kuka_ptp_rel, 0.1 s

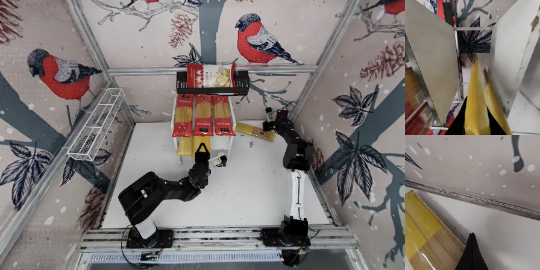R joints -9 152 128 -19 -19 -17, 671 -364 50, 73 21 -65, 27 -96 -1, 0. L joints -50 97 38 65 -47 94, 363 61 230, 100 -4 5, 5 1 -100, 17. Camera -118 58 900, 64 0 -77, -1 -100 -1

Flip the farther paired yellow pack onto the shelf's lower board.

R: PTP_REL {A1 0.09, A2 1.37, A3 1.87, A4 -1.00, A5 0.42, A6 0.09}
L: PTP_REL {A1 0.22, A2 1.14, A3 -0.44, A4 1.22, A5 0.04, A6 -0.37}
L: GRIP(0.0)
